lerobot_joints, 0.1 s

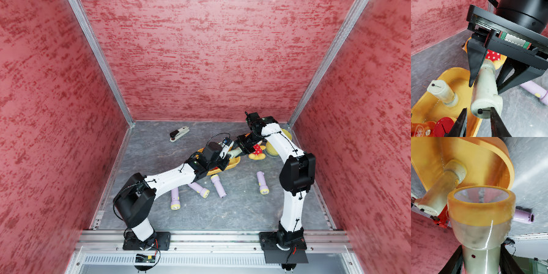R joints 14 118 110 -77 -34 70, 375 -108 163, -8 55 -83, -82 -51 -26, 36. L joints -46 96 66 1 -1 -2, 344 -61 192, 61 -62 -50, -71 -71 2, 23. Camera -114 61 901, 63 -2 -78, 0 -100 2
{"right_j1.pos": 14.3, "right_j2.pos": 118.3, "right_j3.pos": 109.5, "right_j4.pos": -76.9, "right_j5.pos": -34.2, "right_j6.pos": 70.1, "right_grip.pos": 40, "left_j1.pos": -46.4, "left_j2.pos": 96.4, "left_j3.pos": 66.0, "left_j4.pos": 1.2, "left_j5.pos": -1.2, "left_j6.pos": -2.4, "left_grip.pos": 26}

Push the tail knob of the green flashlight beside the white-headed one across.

{"right_j1.pos": 14.8, "right_j2.pos": 118.2, "right_j3.pos": 109.3, "right_j4.pos": -77.1, "right_j5.pos": -34.5, "right_j6.pos": 70.0, "right_grip.pos": 0, "left_j1.pos": -46.4, "left_j2.pos": 96.6, "left_j3.pos": 66.0, "left_j4.pos": 1.1, "left_j5.pos": -1.2, "left_j6.pos": -2.4, "left_grip.pos": 26}
